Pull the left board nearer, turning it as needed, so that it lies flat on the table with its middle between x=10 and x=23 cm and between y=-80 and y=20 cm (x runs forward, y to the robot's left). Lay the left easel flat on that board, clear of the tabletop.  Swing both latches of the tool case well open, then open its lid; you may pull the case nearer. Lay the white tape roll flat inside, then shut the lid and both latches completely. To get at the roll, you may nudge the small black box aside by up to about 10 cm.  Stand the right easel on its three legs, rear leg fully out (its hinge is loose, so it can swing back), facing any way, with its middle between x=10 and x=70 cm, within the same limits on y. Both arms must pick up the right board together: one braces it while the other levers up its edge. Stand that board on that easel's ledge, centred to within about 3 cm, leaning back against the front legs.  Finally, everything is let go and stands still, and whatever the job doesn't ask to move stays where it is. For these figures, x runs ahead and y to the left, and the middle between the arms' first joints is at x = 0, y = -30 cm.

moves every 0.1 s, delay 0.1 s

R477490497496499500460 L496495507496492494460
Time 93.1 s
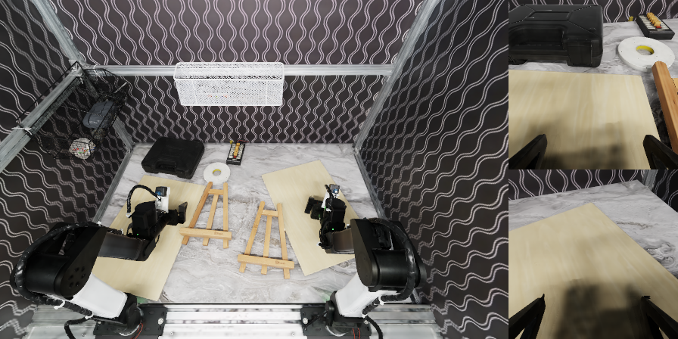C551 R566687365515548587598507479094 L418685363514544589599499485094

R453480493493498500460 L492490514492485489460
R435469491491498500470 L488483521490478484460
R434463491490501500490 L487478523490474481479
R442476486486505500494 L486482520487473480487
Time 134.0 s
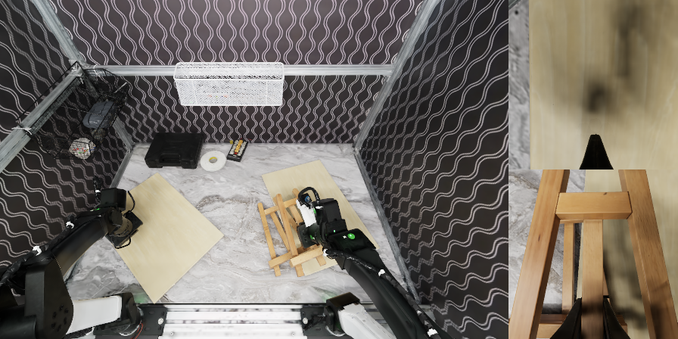C551 R537670330480582553594501534019 L384687330478594526562493578000

L506509426495507491500
L507510424494508491500
L510508448495508492500
L512507472495509493500
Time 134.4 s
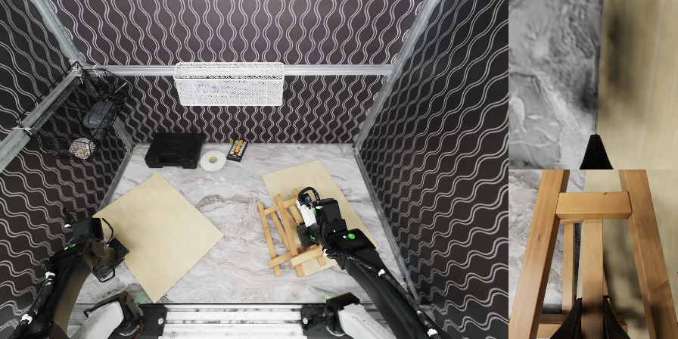C551 R537670330480582553594501534019 L381689307482595524562492578000

L514505492496509493500
L511504497498506494500
L509502499499503495500
L507501500501502496500
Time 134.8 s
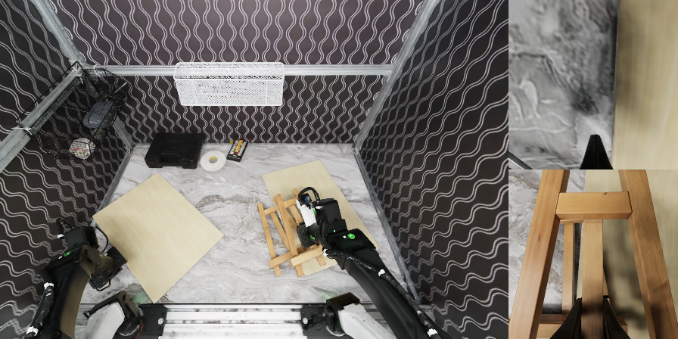C551 R537670330480582553594501534019 L383690302486597520566494575000

L505500500501501497500
L503500501
hold
hold
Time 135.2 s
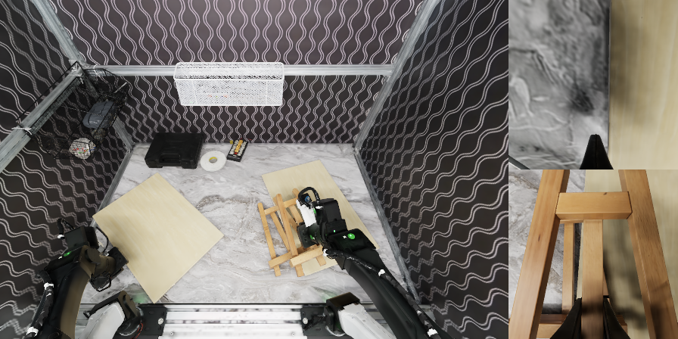C551 R537670330480582553594501534019 L385690303489597521567491573000

hold
hold
L499508500
L500516501
L500519501
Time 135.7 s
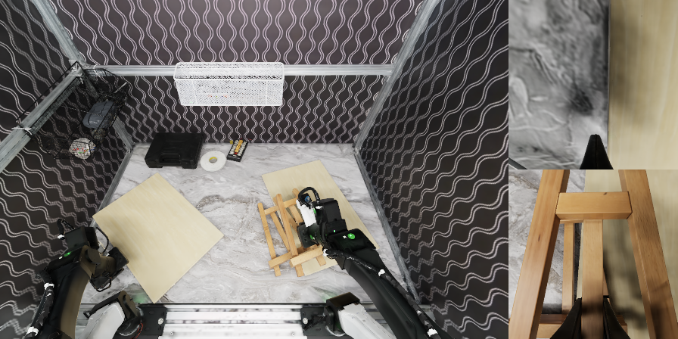C551 R537670330480582553594501534019 L385691302490597521567491573000

L498516503
L496508506
L496503507
L500502510
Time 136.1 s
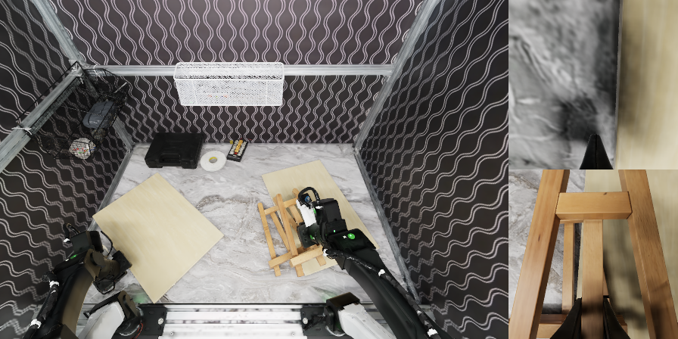C551 R537670330480582553594501534019 L386696301491598519567492573000

L503502513
L509502515503498500500
L513501515503496498500
L522502514503494496500
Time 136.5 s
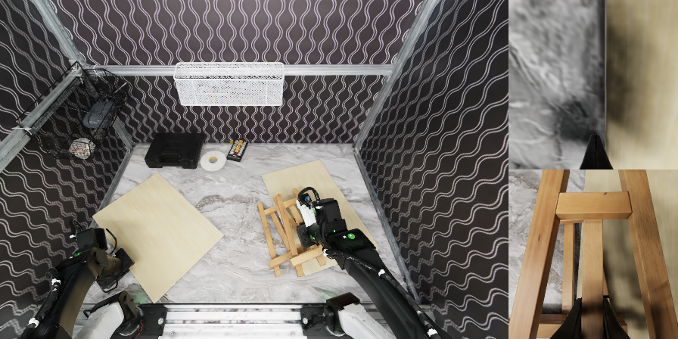C551 R537670330480582553594501534019 L387696304490597521568492573000

L529502513503493493500
L537502511503492491500
L539502509503489489500
L542502505502489489500
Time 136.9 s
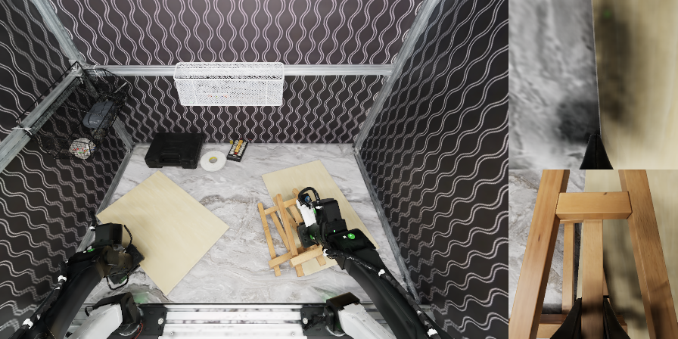C551 R537670330480582553594501534019 L396696307493597523567487573000

L543503502501488488500
L543503499500489488500
L543503497498489488500
L542503494497490489500
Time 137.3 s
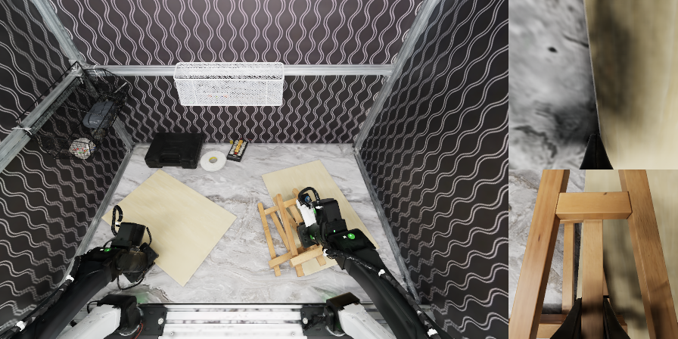C551 R537670330480582553594501534019 L409696308501597524563481576000

L540502492497490490500
L535502491497491491500
L529502491496492492500
L517502494497493494500
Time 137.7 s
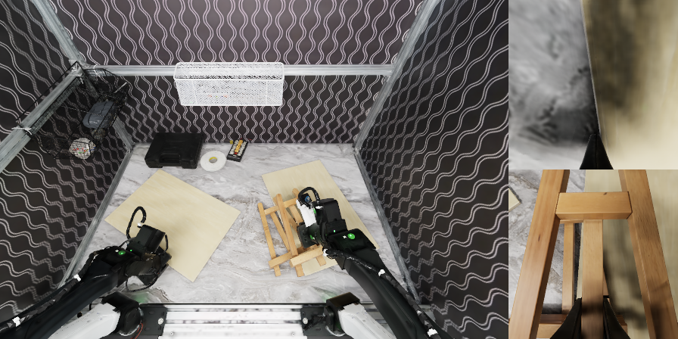C551 R537670330480582553594501534019 L421696306507597523558477578000

L510502496498494496500
L505492496498496497500
L501482495499498499500
L499473495
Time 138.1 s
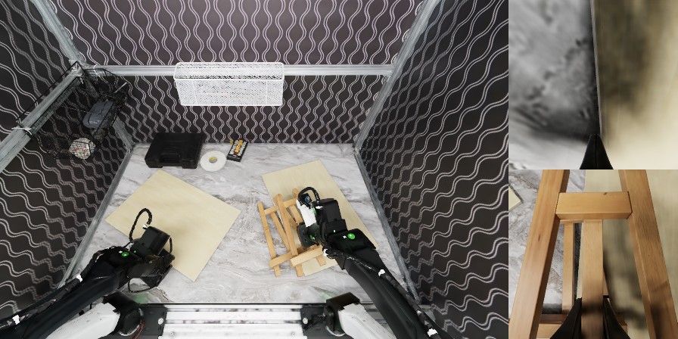C551 R537670330480582553594501534019 L424695304511597521554477581000

L498466496
L496470512494497504500
L494476528488495508500
L493483546484495510500
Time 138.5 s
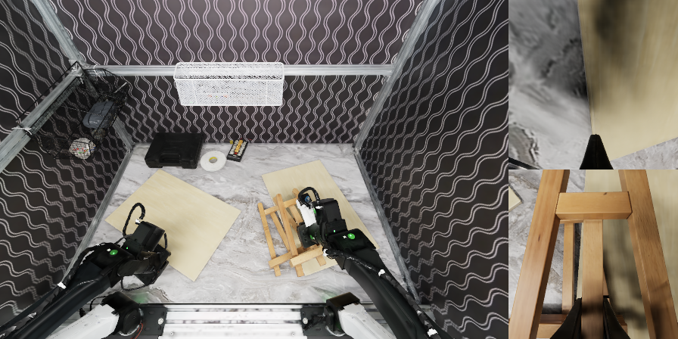C551 R537670330480582553594501534019 L424685307511597522552476582000

L492490553482497511500
L491492559485499510500
L491492564486501509500
L489496565488503508500
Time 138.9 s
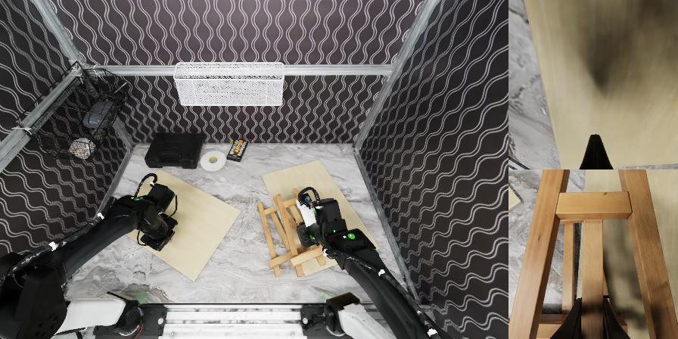C551 R537670330480582553594501534019 L423682327502600504547496588000

L488500564489504507500
L488502563492504506500
L488503563495505506500
L488506563498505505500
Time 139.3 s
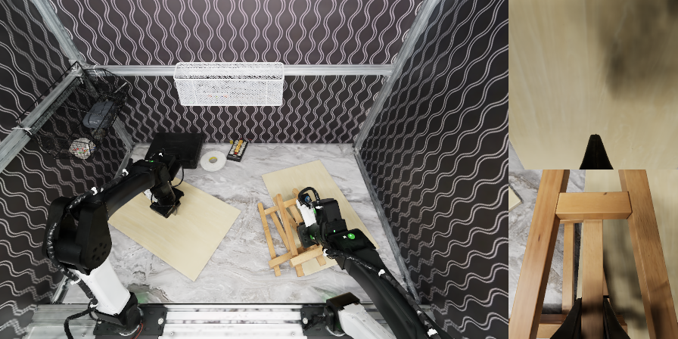C551 R537670330480582553594501534019 L422682352499600498548503588000

L488508563500505505500
L488510564503504505500
L488512565505504504500
L487513565507503504500
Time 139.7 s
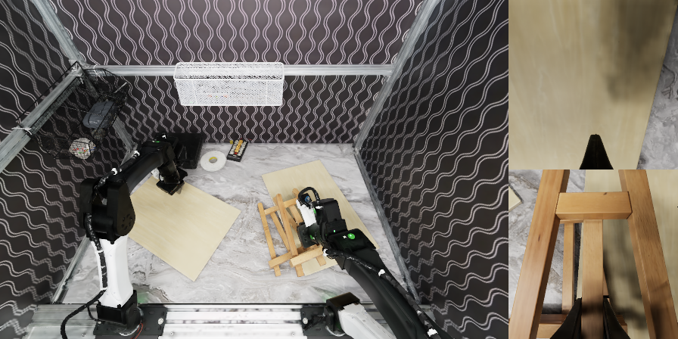C551 R537670330480582553594501534019 L420684376498600504551498586000

L485514567509503504500
L483515567512502504500
L483516567514502505500
L487514543509502504500
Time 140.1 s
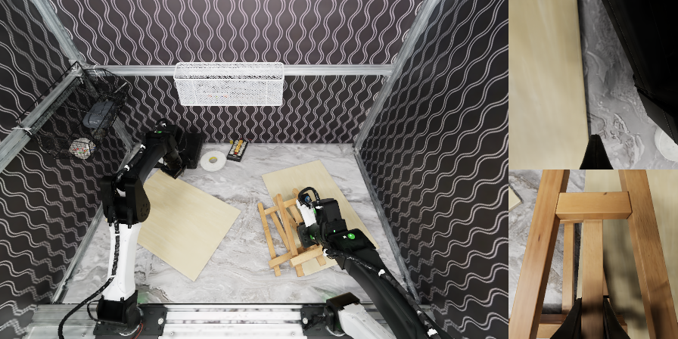C551 R537670330480582553594501534019 L417686400498598518552486584000

L491512520504502504500
L494509502499501504500
L496506500499501504500
L496506500499500504500
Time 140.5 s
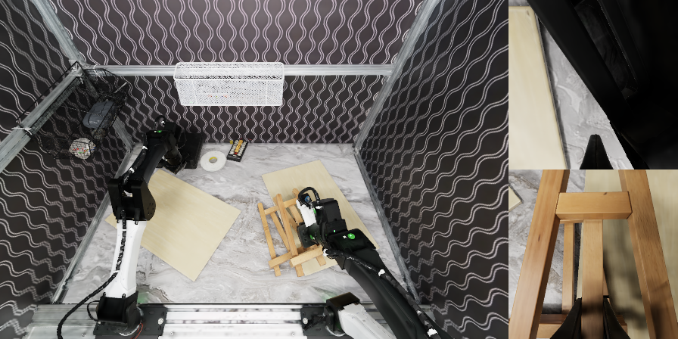C551 R537670330480582553594501534019 L415688407498597524553481583000

L496505500499500504500
L497506500499500503500
L499505500
L500505500
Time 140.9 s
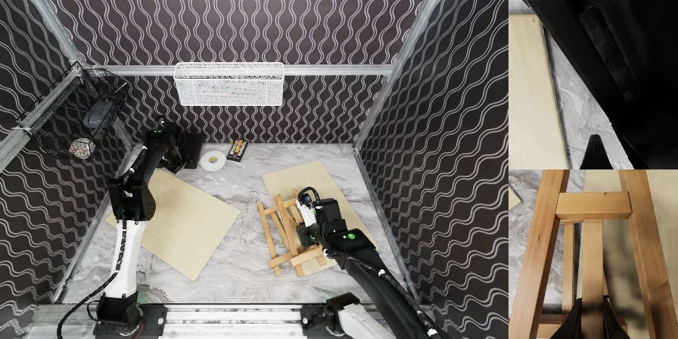C551 R537670330480582553594501534019 L414689407495597524553482583000

L501504500
hold
hold
hold
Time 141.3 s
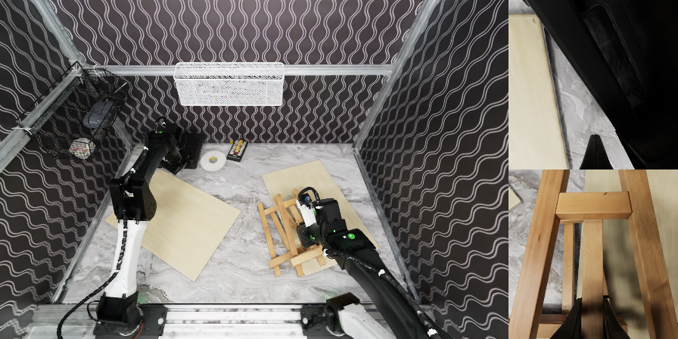C551 R537670330480582553594501534019 L414690407494597523554484583000

hold
L506499492500498502500
L510499483499496503500
L514498476498494505500
L518482479502493505500
L514486489504494504500
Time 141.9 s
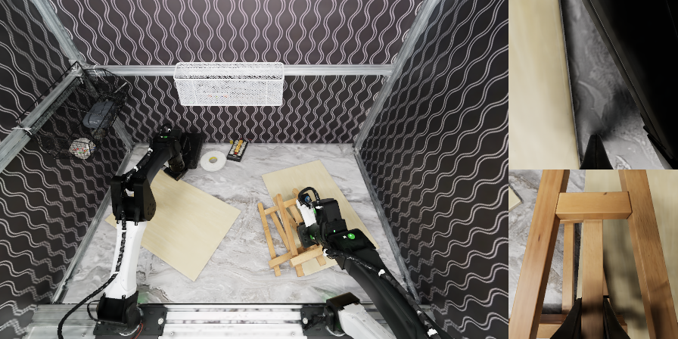C551 R537670330480582553594501534019 L416696401490598516553492585000

L506495496505495502500
L499498503506495501500
L497501504505496499500
L498501503504497499500
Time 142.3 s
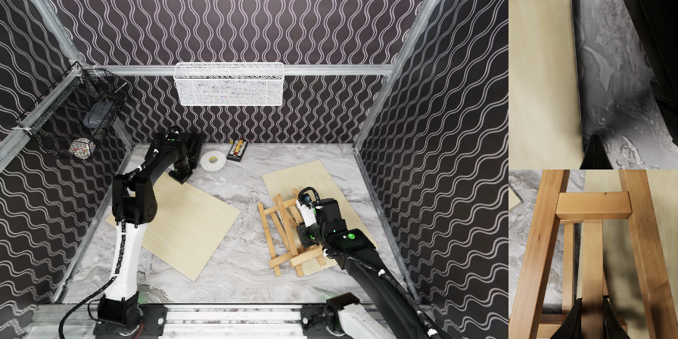C551 R537670330480582553594501534019 L420696398486598516552493585000

L498500503504497500500
L495501499503497500500
L493502494503497500500
L489502490502496500500
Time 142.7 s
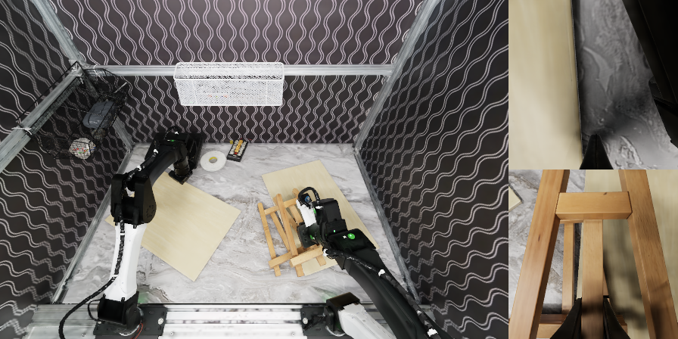C551 R537670330480582553594501534019 L420696398487597519551491585000

L484502486501495500500
L479502482500493500500
L473502476498492500500
L468502471497490500500
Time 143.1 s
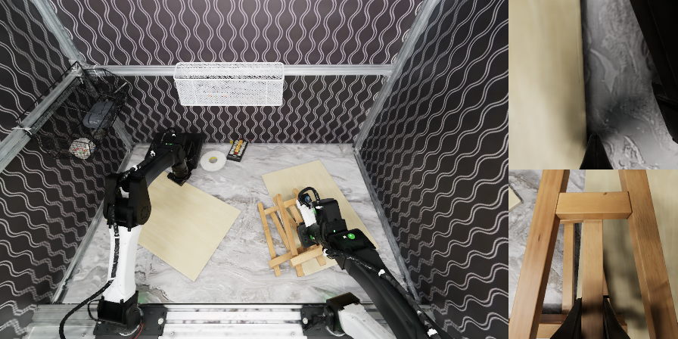C551 R537670330480582553594501534019 L418696397487596523550486586000

L466503468497490500500
L463503463497489500500
L462503461496488500500
L461502460496487500500
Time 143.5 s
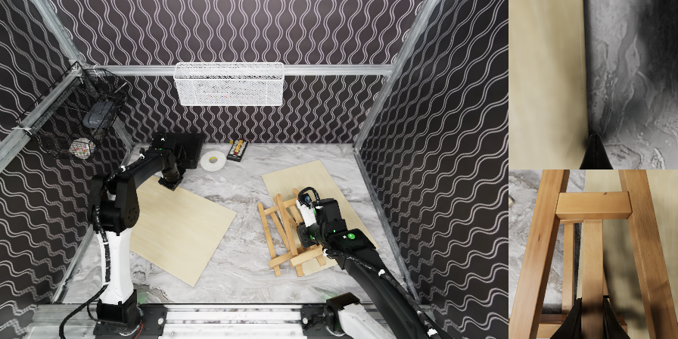C551 R537670330480582553594501534019 L410696390487596523543485589000

L461503460496487501500
L461503460497487501500
L461503459496486501500
L461503459496486501500
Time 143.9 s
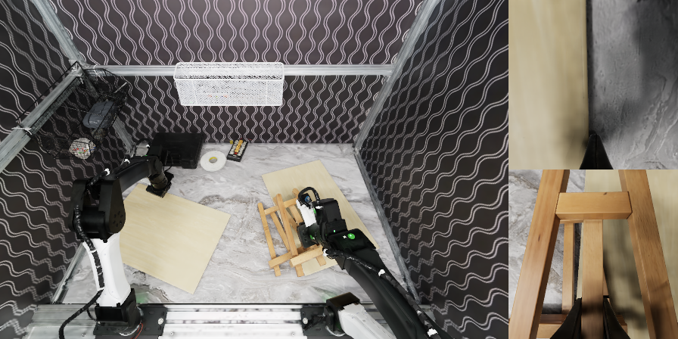C551 R537670330480582553594501534019 L399696382485596522533484593000

L461502460496486501500
L462502459496487501500
L462502459496487501500
L462502459496488501500
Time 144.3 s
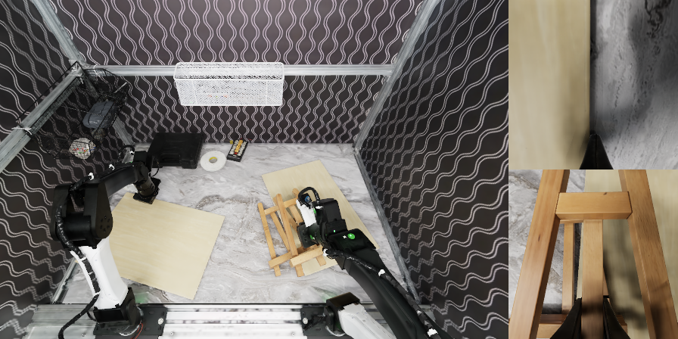C551 R537670330480582553594501534019 L388696374483597520522484596000

L463502459496488501500
L464502460496489501500
L466502461496490501500
L470502464495492501500
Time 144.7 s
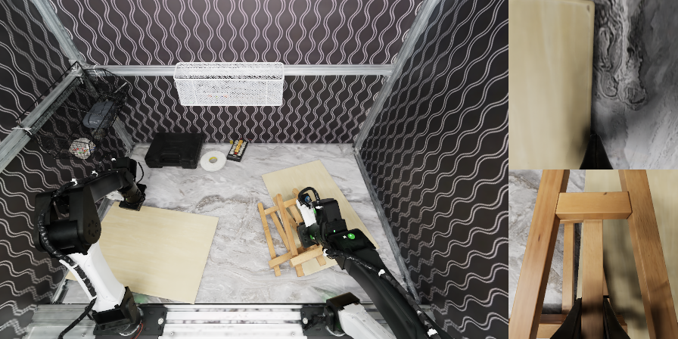C551 R537670330480582553594501534019 L377696366481597517510485598000

L473502466495493501500
L477502469495494501500
L480502470496494500500
L487502475496496500500
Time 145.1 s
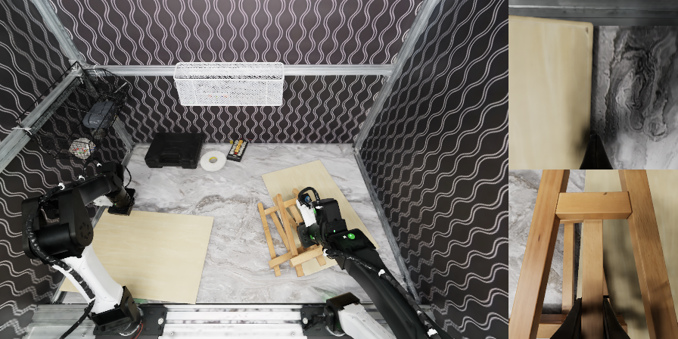C551 R537670330480582553594501534019 L368696361479597515504485599000

L493502478496497500500
L498492484496499500500
L500482487496499500500
L499472488496499500500
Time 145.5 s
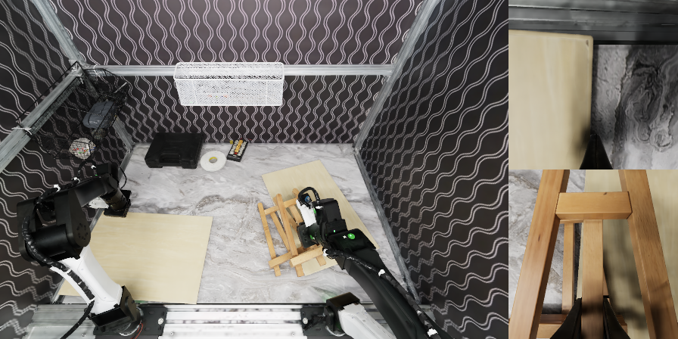C551 R537670330480582553594501534019 L366696359479597514502486599000

L499463492497499501500
L513463514510502504534
L527466533522506506534
L544468545531507506523
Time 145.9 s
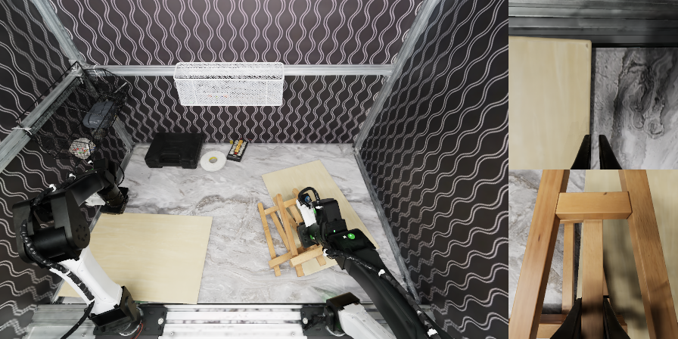C551 R537670330480582553594501534019 L367689359478597513503487599021

L554468550535506504500
L543470551525499499500
L529469552515492495500
L516472554506489494500
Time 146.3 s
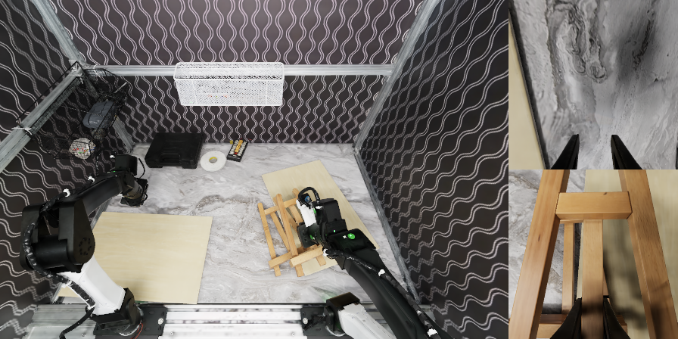C551 R537670330480582553594501534019 L384683373478590537513465593033

L509483548498488494500
L513497538493491494500
L518503533491494495500
L525504533493497496500
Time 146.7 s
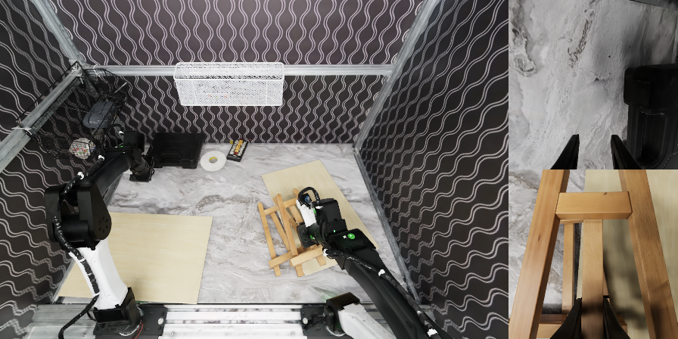C551 R537670330480582553594501534019 L387676393479590539503461592033

L528503535495498496500
L534505535497500497500
L537507535499501497500
L527507518
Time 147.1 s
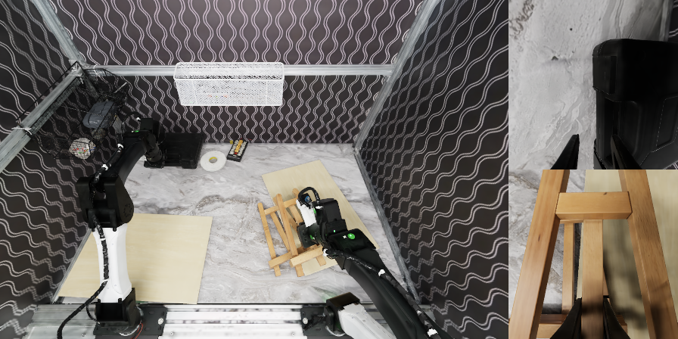C551 R537670330480582553594501534019 L397677409483590539503461592033

L514506502497499498500
L502503492496497499500
L497499495499497499500
L497497498
